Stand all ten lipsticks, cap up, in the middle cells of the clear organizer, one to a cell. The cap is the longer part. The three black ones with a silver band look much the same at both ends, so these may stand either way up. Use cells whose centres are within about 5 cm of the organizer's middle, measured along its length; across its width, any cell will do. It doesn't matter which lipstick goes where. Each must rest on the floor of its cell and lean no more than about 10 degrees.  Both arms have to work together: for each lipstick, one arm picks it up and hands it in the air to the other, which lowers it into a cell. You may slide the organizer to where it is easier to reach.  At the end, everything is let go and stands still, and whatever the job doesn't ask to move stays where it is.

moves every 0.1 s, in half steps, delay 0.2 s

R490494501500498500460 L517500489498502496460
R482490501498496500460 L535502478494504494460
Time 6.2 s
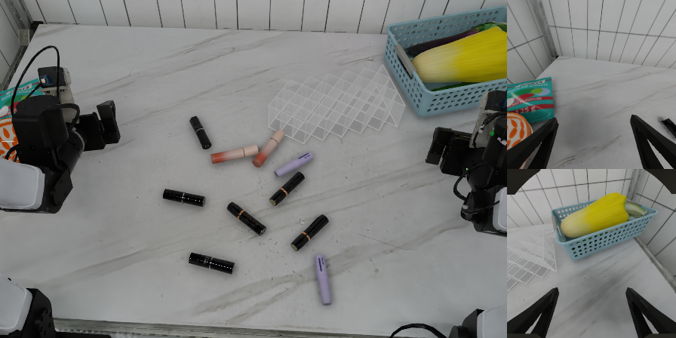C555 R593665379515544589598507480088 L424659394495536593599492508088

R462478503496492500466 L571504451485510487461
R446464504496488498486 L598502431477514480481
R428448507494482498493 L615504414466516474490
R420442509490478497500 L616518404454514471500
R414442508486472495500 L615532398440512474500
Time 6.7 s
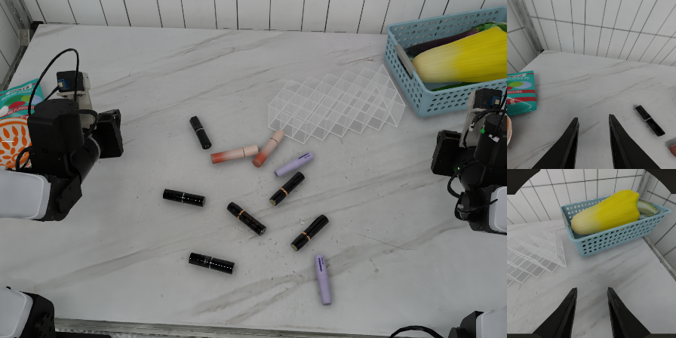C555 R585662379508546588599507488045 L440657386510542590599484497040

R412450504480468495500 L614532400432510476500
R412458498476466494500 L612526402429508483500
R407460494475462492500 L609524398425506487500
R405460490475462492500 L609528392422504495500
R405458490477460491500 L609534388418502501500
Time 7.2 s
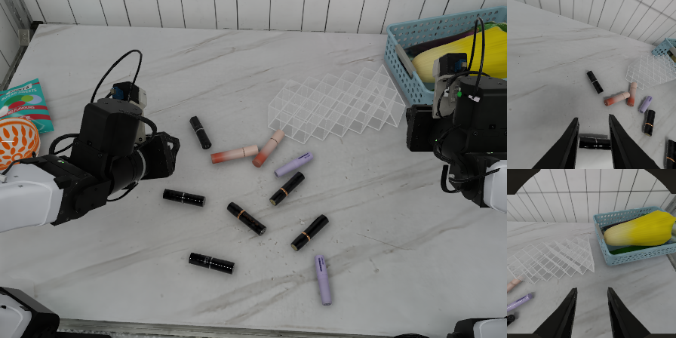C555 R566649382490554584599503509045 L471658367532569565593465491040

R413460490479464491500 L607536385421500513500
R421466489481468491500 L602532383423496519500
R431478491482474493500 L602526383432494527500
R439488490484478493500 L599522385436492534500
R451488491486484495500 L595520385445490540500
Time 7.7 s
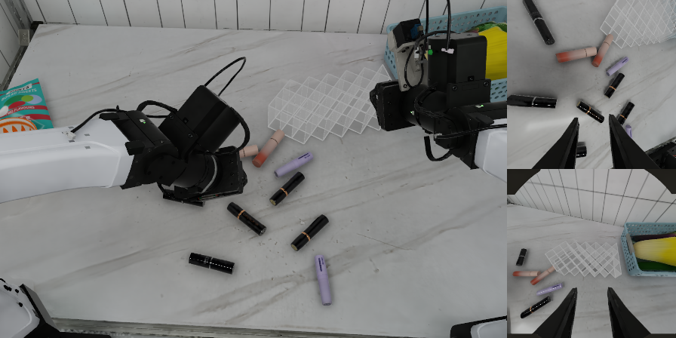C555 R551640382477560577596501528045 L497661350532589531594467498040

R460486495490488497500 L591518388451488545500
R470488498494492496500 L575520393461488545500
R478490499496494496500 L562518402469488544500
R488494499 L537522417477488542500
R494492500 L520524433483488539500
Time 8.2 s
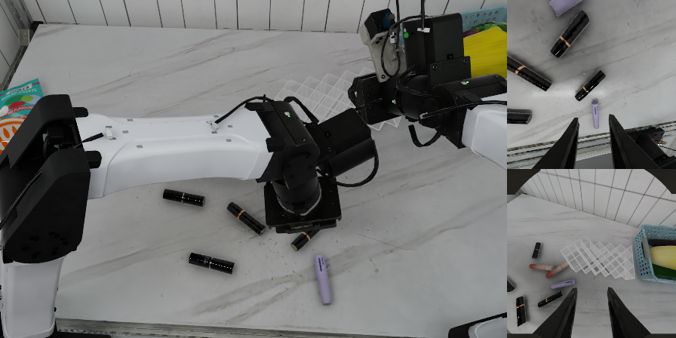C555 R543638381472565571594501535045 L527663331517598508598482504040

R496492502 L491528456486490533500
R496490504 L472530474490492527500
R494488506 L461522485493494522500
R496488506 L467514490495496516500
R496490504 L469512492495496516500
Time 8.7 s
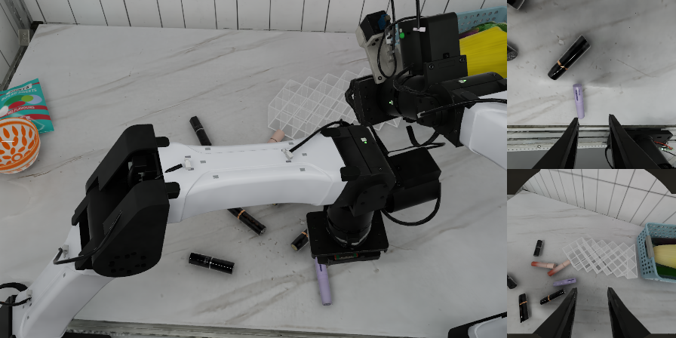C555 R542638381472566570593501536045 L533667323507600502599493507040

R498496502 L470512494495498516500
L471512492495498516500
L474512494495498514500
L478510493497498512500
L486504497499498508500
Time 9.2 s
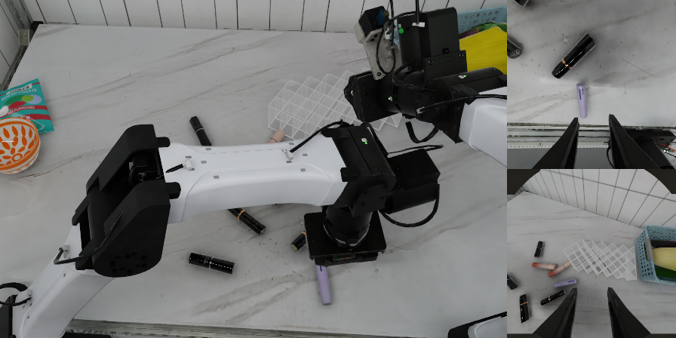C555 R542637381472566570593501536045 L532668322503600501600497508040

L492500499
hold
hold
L504498502
L504498502
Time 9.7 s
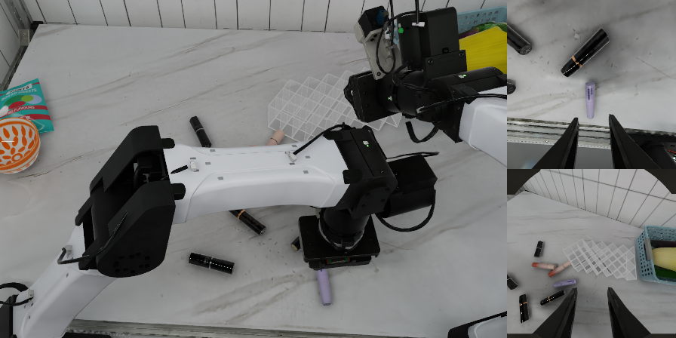C555 R542637382472566570593501536045 L529668322499600499600501509040

hold
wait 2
L494514500
L488530501
L488548499
L492552501
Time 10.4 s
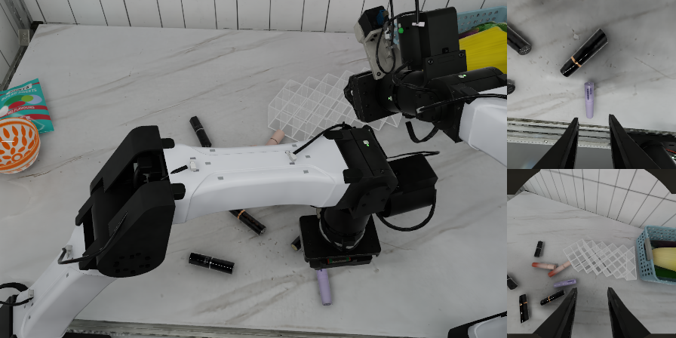C555 R542637382472566570593501536045 L529670321498600499600502509040

L506542506503502490500
L511538507503502490500
L515524507503502490500
L513518507503502490500
L508512505502502494500
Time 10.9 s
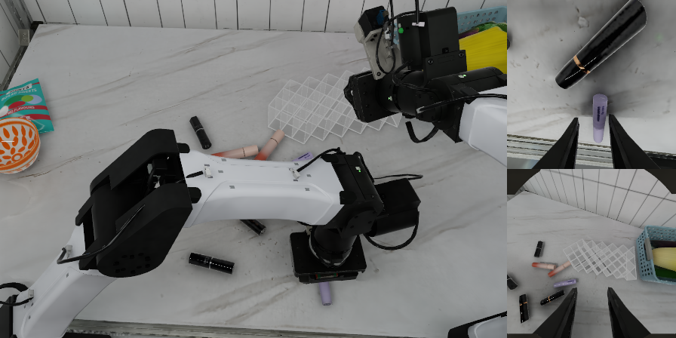C555 R542637382472566570593501536045 L527680321498600499600502509040

L502510504
L502504504
L500504504
L500504504
L500504504
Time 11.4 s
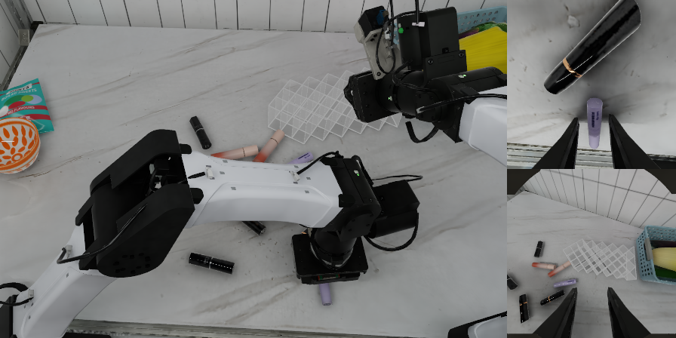C555 R542637382472566570593501536045 L528681321499600500600501509040

L498504504500502498470
L496502502500500500470
L490502501500500502484
L484504499500500506493
L484504499500500506493
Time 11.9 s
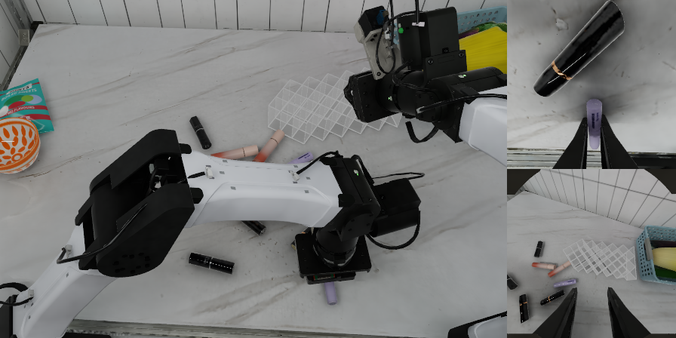C555 R542637382472566570593501536045 L530681322502600500600498509017

L486504499498500506493
L488498499500500504490
L490492501
L494478500502500500490
L498464502504500496490
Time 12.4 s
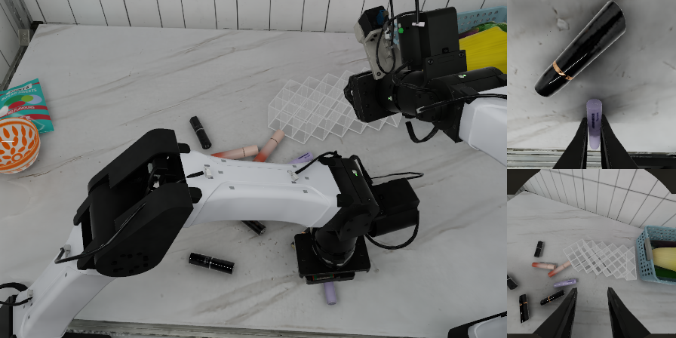C555 R542637382472566570593501536045 L529681322502600500600498509016

L498436502499498492490
L498410504495496490490
R505496480502498502500 L475382518483486483490
R511490461506494502500 L456362529470478474490
R525480418518486499500 L430362537455470463490
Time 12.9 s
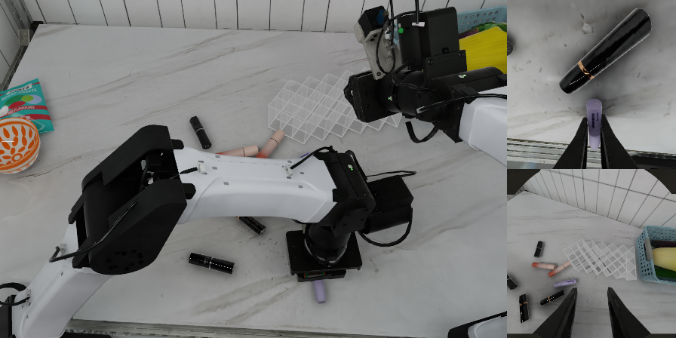C555 R542637382472566570593501536045 L524677322498600497599503511016

R534470383526476498500 L412380534447466459490
R527464358538466499500 L416400532441466454490
R512464353546458501500 L430410533440466448490
R452498375548452501500 L482422557444468440490
R399524405548450503500 L521430579450468435490
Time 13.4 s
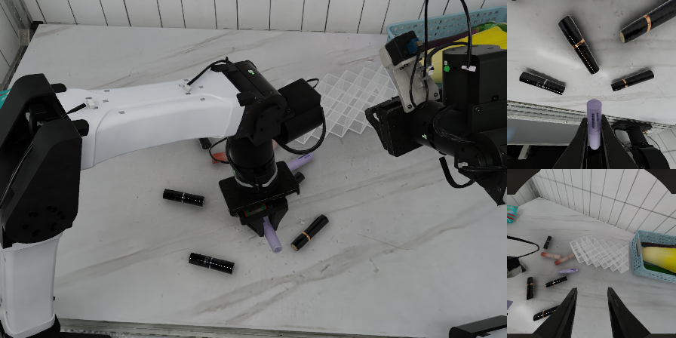C555 R548630358462548579587491548045 L500659337522592467590494543016

R368542451542454503500 L572444583460474435490
R375544484538468505500 L600462582466478440490
R406520510537486510500 L602472563475484450490
R425500519537496512500 L598468556483486455490
R451480519531502514500 L579462545491488462490
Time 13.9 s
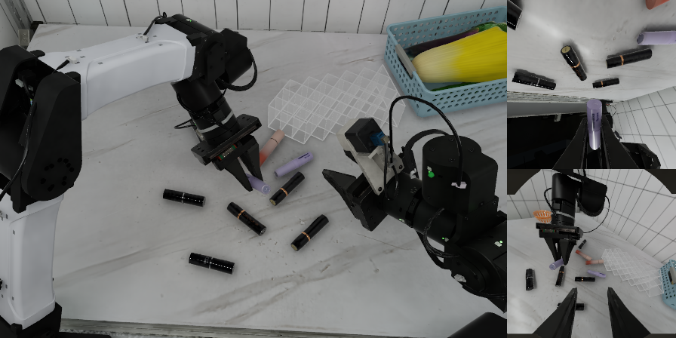C555 R525641346439535570569481570045 L504657352549574455578486562016

R469472514527504514500 L567460538496490468490
R491472511521506513500 L550462527498494474504
R500486506513506509500 L542466521499496478490
R508498501506504504500 L535468518501496482494
R508506499 L531470516501496482494
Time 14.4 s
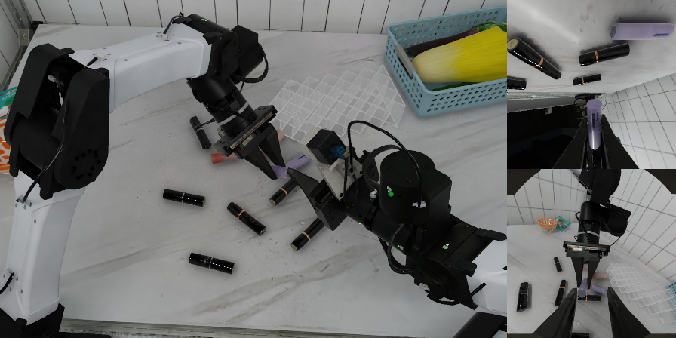C555 R517639349436523574570476568045 L511656356558567453573482565016

R508512495 L529470516503498484494
R508512495 L529470514503498484490
R508512497 L525474512503498486490
R506504498 L518486507501498490490
L510494501
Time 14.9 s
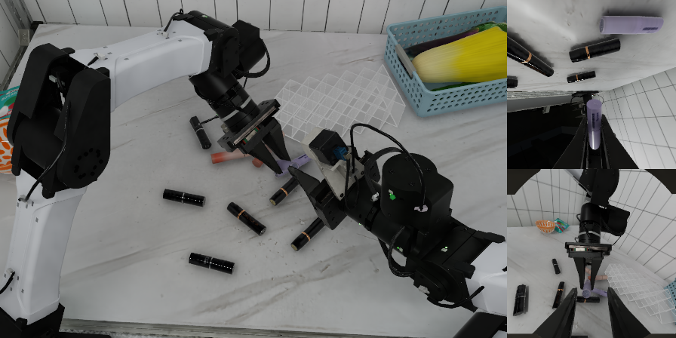C555 R517640349437523574570476567045 L514653358562564455572478566016

R502496500 L506496500
hold
hold
hold
hold
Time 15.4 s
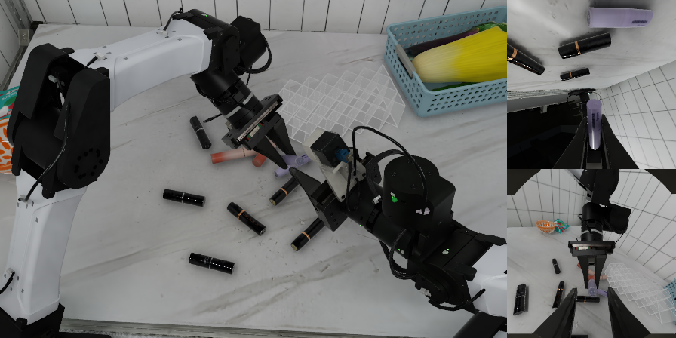C555 R518639349437522574570476567045 L515652359564562455570476567016

R498510506
R499518514500498502500 L498500500500502502504
R493530522 L498500500500502502490
R488532525 L498500500500502502494
R481522521502496504500 L496504498498500502494
R481510519504496506500 L496508496498500502494
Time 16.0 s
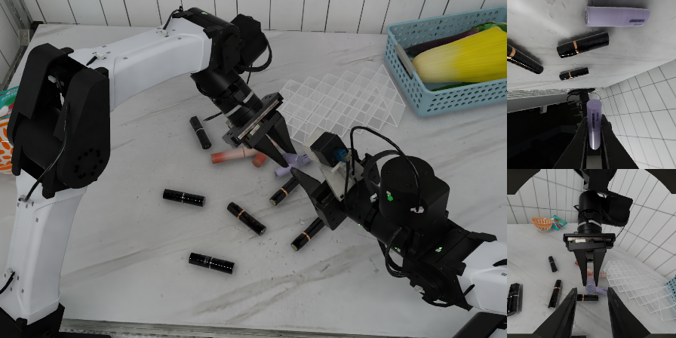C555 R518646352438525575571476566045 L515651359564562455570476567016

R485500517506496506500 L498508496
R489498513506496506500 L498508496
R490494507504496504500 L496506498
R492492503 L496506498
R494496500 L498506498
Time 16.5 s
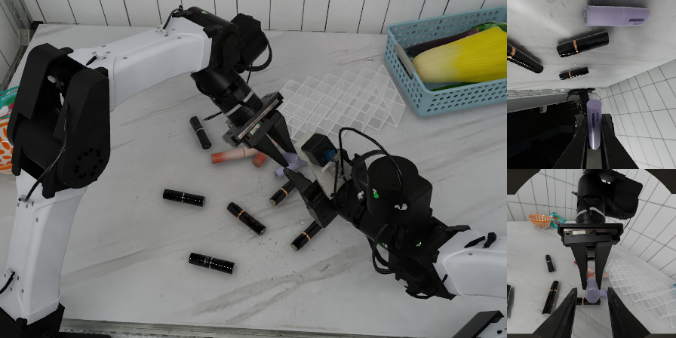C555 R516648355438522575571476566045 L515652359564562455570476567017

R494498500 L498506496
R494498500 L500504498
R496500500
R498500500500498500465
R498498502500500500465 L500498504
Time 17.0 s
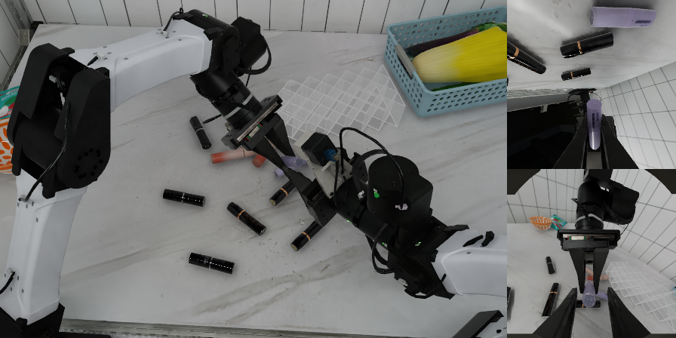C555 R516647355437522574570476567045 L515653358563562454570477567017

R498498502500500500482 L500498504
R500498504500502500494
R500496504500502500494
R500496502500502500494
R500496502500502500504 L500498502502500500525
L500498502502500500525
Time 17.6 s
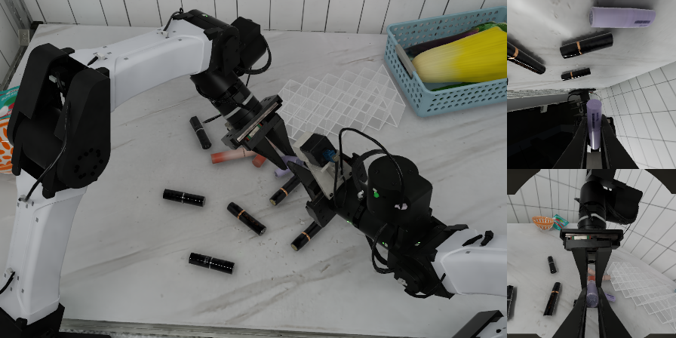C555 R515648354436522573569477568017 L515653358564562455570477567017

L502498502502500500516
hold
hold
hold
L489486511
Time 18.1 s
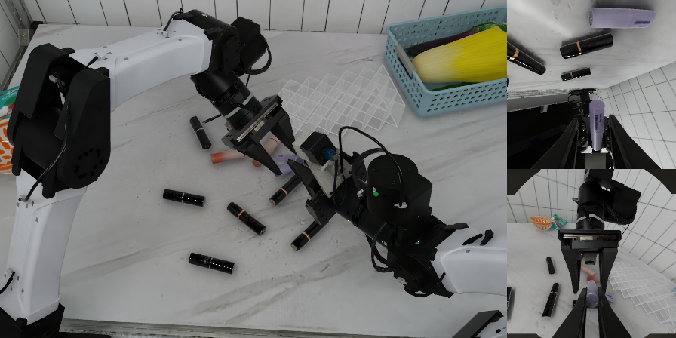C555 R515648355437522574570476567017 L515653358563563455571477567040

L479476517
R507482491 L451474519501496510500
R513468485 L425482521499490520500
R528460524492508499500 L402504511499482538500
R539468568480514495500 L394510499503476550500
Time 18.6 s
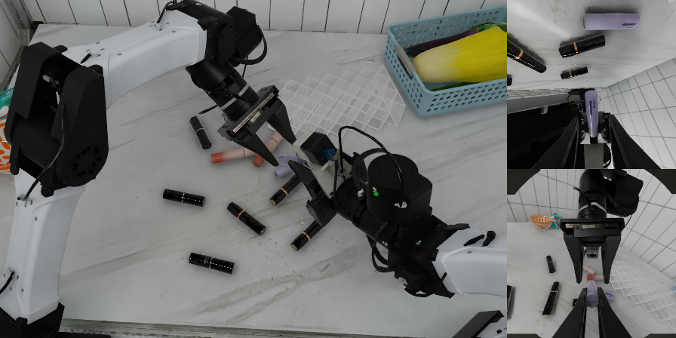C555 R516645354437522574570476567017 L510650362563565457570477568040

R546494613461522491500 L395514485508470558500
R542522623447526488500 L399512483512464561500
R536544620435528488500 L405516490516458563500
R536550614431532491500 L408524500520454563500
R542550613429538493500 L410530504522452563500
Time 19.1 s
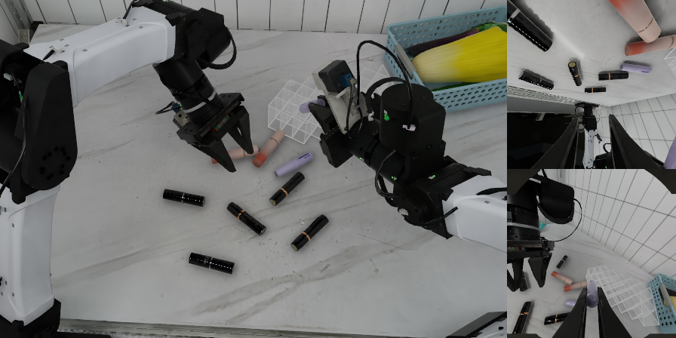C555 R525635378452533581581482556017 L492655360544584468562497578040

R548550613429544493500 L408532506524450561500
R551554609431544493500 L414528506526452554500
R555558601433544492500 L418526505527454550500
R552568583439538494500 L426522507527460542500
R549574567446534496500 L430522507526464536500
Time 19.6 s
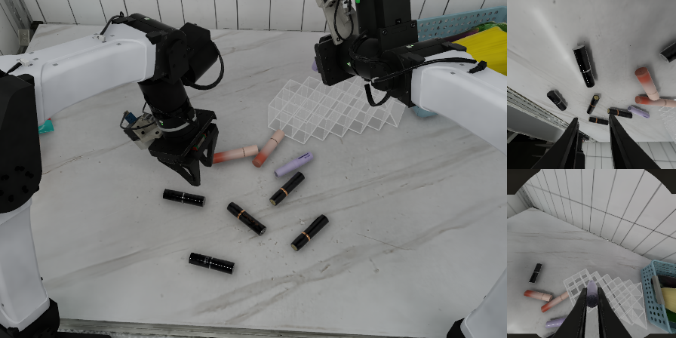C555 R531633407472559575592496538017 L476662359517597485539507592040

R536588532456524495500 L444520508524472526500
R525592510462518497500 L456520507521478521500
R515586491472512498500 L473514510517484513500
R507568491482508499500 L485510509515490507500
R506548494488504499500 L492500507510492503500
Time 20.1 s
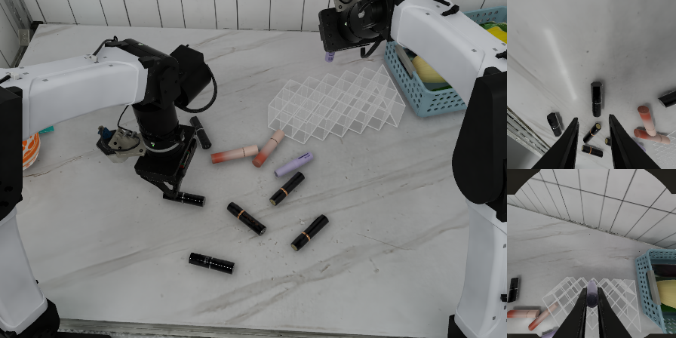C555 R536642417484575564597500524017 L467669359502600495524504597040

R506542494490504499500 L494496502508494503500
R504542494490502499500 L494492500506496504500
R504542494490502499500 L494492498506496504500
R504542494490502499500 L492492499506498502500
R504542494490502499500 L492492499506498502500
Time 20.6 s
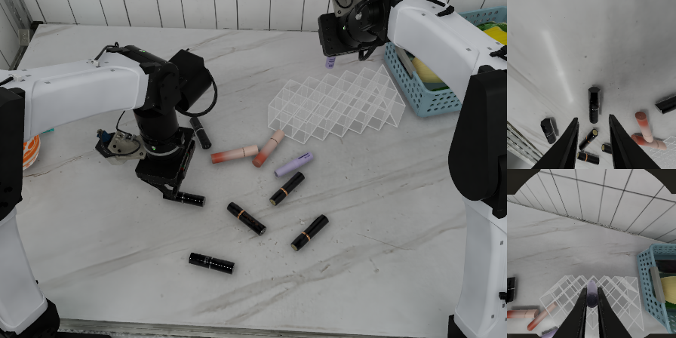C555 R537643417485575564597500523017 L466670360501600498522502598040

R504540494490502499500 L494492498
R504532494492502499500 L496494498
R504516496
R502502498
hold
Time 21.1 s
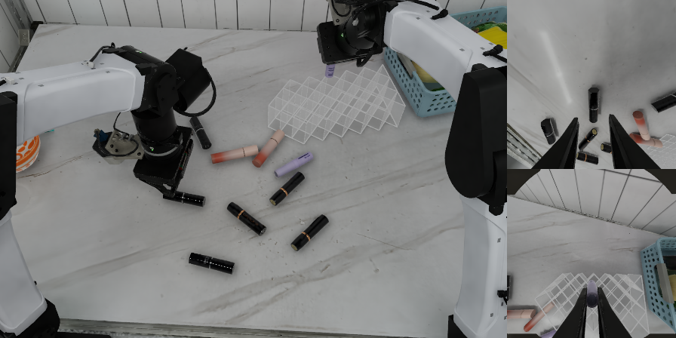C555 R537649416486578560598501522017 L465669360500600500521500598040

R502496500
R500496500
R500496500
R500496500
R500496500
R500496500
R500496502
R500496502
R504494504504502500500 L504512500498498500500
R508492505504504498500 L508526501
R506492506 L508544501
R504494506 L508560499
R500496504 L506566500
R500500504 L504564502
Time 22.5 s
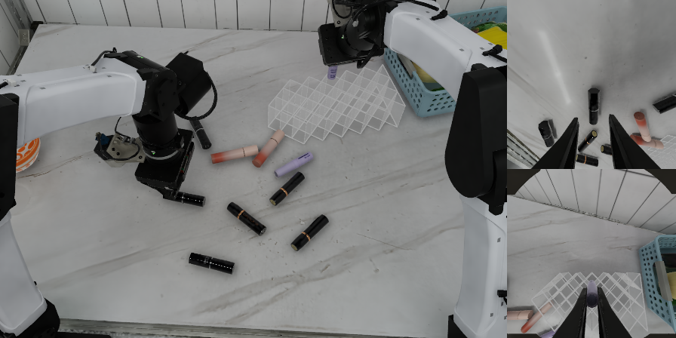C555 R538649417488579561598499520017 L466673359500600501521499598040

R500506504502500500500 L504550506
R498512504500500500500 L504540506
R498518504 L504530504
R498522504498500498500 L502524502
R498532504496500498500 L500522498
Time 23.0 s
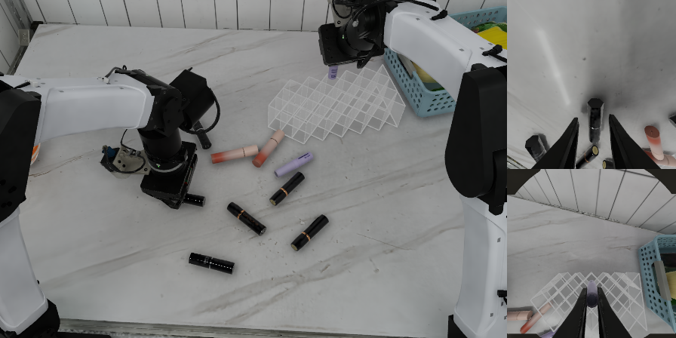C555 R538649417488579561598499520017 L467679360501600502521498598040

R498542506494500498500 L500520496496498502500
R498546506494500498500 L498520496494498502500
R498544506494500498500 L498520496494498502500
R499546508498498500500 L498516496494498502471
R499550508502498502500 L500510498498498502471
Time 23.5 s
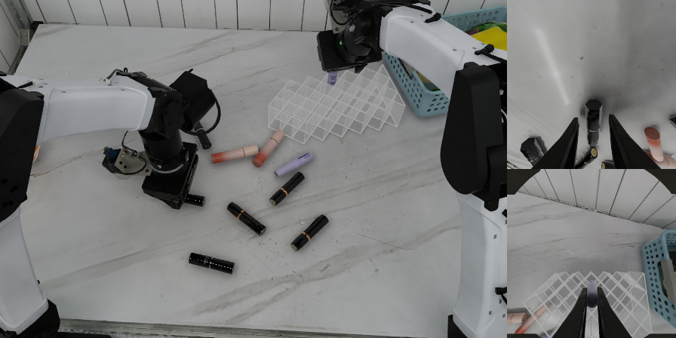C555 R538655417489581557598499520017 L467681360500600501520499598034

R499556508504496504500 L500502500500498500484
R497558508506496504500 L500500500500500500492
R497544508506496504500 L500500500500500500492
R495534508506496504500 L500500500500500500492
R495518508504496504500
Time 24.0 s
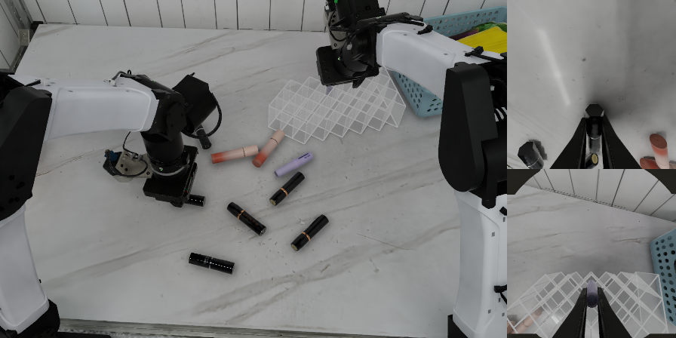C555 R539663416488581558598500520017 L467681360500600500520500598020

R495512508504496504500
R494508506
R494510504
R494512502
R492512501
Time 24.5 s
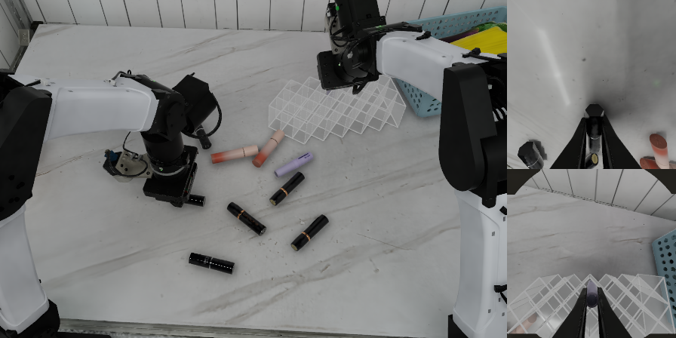C555 R539664417488579560598500520017 L467681360500600500520500598020

R494512500
R496508500
R496504500
hold
hold
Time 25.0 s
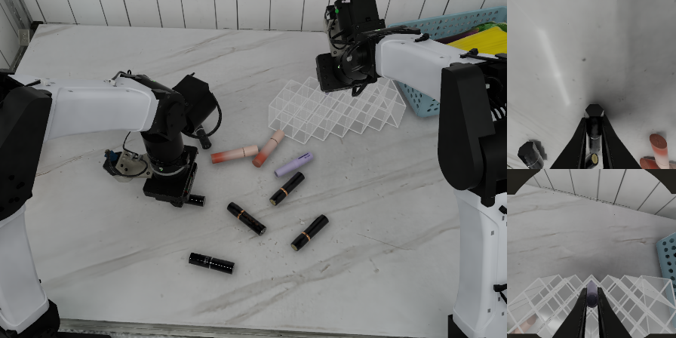C555 R538666417486579560598501521017 L467681360500600500520500598020

hold
hold
R500500500500500498514
R500500500500500498513
R500500500500500498509
hold
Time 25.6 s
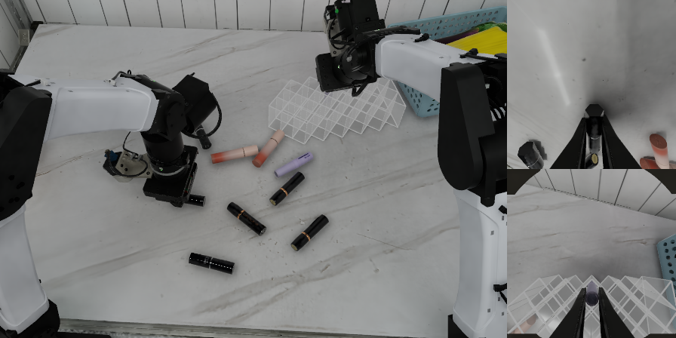C555 R538666418486579560598501522029 L467681360500600500520500598020

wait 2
R504494500 L502494502
R502488500502502500500 L502488504504500498490
R502474500504502502500 L505474508508500495490
R502462500506502502500 L507460512511500491490
R501436492506504506500 L509438511509500489490
R499410482507504508500 L509418511505500486490
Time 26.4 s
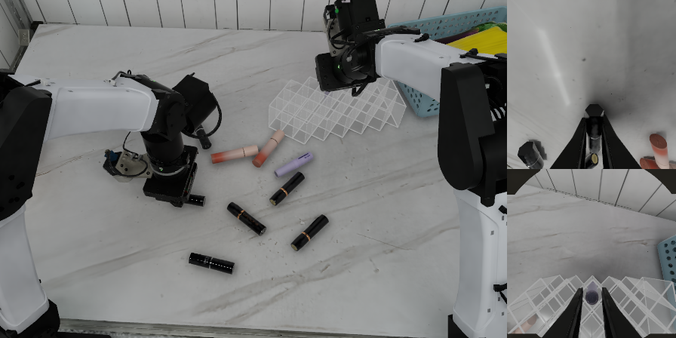C555 R538666418486579560598501522029 L467681360500600501520499598020

R471390452508512524516 L528406522490502471490
R441376426511518539516 L546400531475502458490
R411388404510524557508 L559410538464504442490
R393410395507526570500 L566432530452506435490
R387430401503528578500 L569452513447508431490
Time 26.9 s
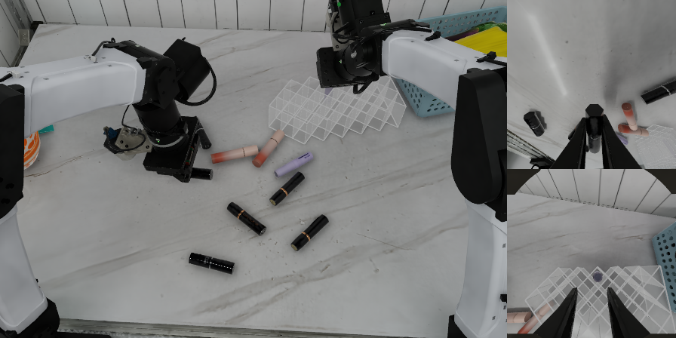C555 R533654408482577561598511516044 L473665369518598500517497598020

R392438409498530582500 L575452511451508427490
R398436421497528576500 L575446509459504429490
R403428428497524572500 L573440513467502432490
R420428441500520560500 L563442514474500444490
R433434450499516550500 L555446514481500451490
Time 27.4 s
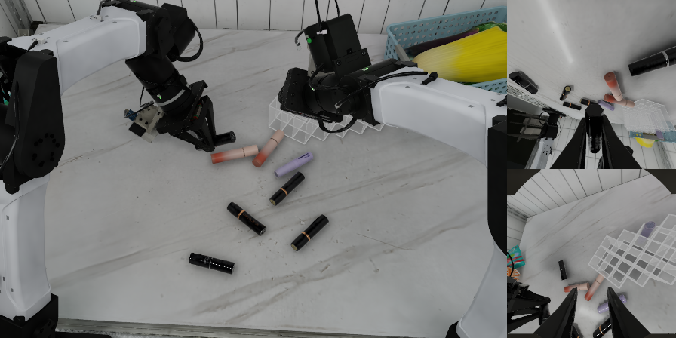C555 R511650386461569561587550499044 L486660377555580475522515596020

R454442467501512538500 L541452511485500463490
R466450476502510530500 L530460506488500473490
R483456487503508522500 L518466503491498481490
R491460493505506516500 L510472499493498484490
R496460496507504512500 L506476498493500488490
